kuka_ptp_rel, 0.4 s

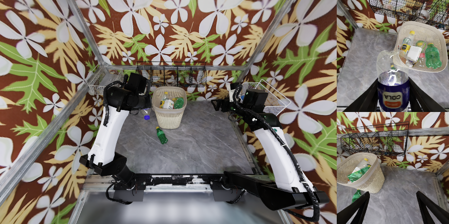R joints 1 72 85 -38 -17 0, 377 -240 378, 86 31 -42, 28 -95 -12, 95. L joints -24 97 134 -88 -12 -29, 346 193 383, 63 -4 -77, 11 -98 14, 55. Camera -48 64 797, 63 0 -78, 0 -100 0

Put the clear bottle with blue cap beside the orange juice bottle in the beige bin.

R: PTP_REL {A1 -0.05, A2 -0.09, A3 -0.23, A4 0.11, A5 -0.02, A6 -0.02}
R: GRIP(95.7)
L: PTP_REL {A1 0.11, A2 5.01, A3 2.61, A4 10.10, A5 2.75, A6 2.44}
L: GRIP(14.2)
